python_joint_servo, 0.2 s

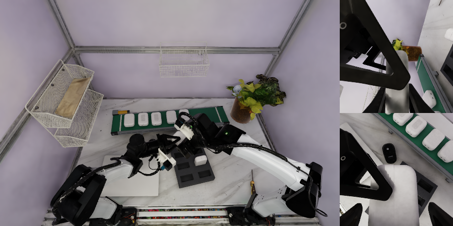R joints 49 84 80 -49 2 -1, 255 -13 235, 41 43 -80, 75 -66 4, 92. L joints -29 80 28 52 44 90, 263 22 227, 28 -96 -1, -1 1 -100, 27. Camera -119 70 887, 64 -2 -77, -2 -100 1
right.servo_j([0.853, 1.460, 1.389, -0.855, 0.038, -0.019])
right.gripper.move(0.092)
left.servo_j([-0.510, 1.399, 0.482, 0.906, 0.774, 1.568])
left.gripper.move(0.027)

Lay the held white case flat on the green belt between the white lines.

right.servo_j([0.853, 1.485, 1.408, -0.876, 0.010, 0.002])
right.gripper.move(0.093)
left.servo_j([-0.510, 1.399, 0.482, 0.905, 0.774, 1.568])
left.gripper.move(0.012)
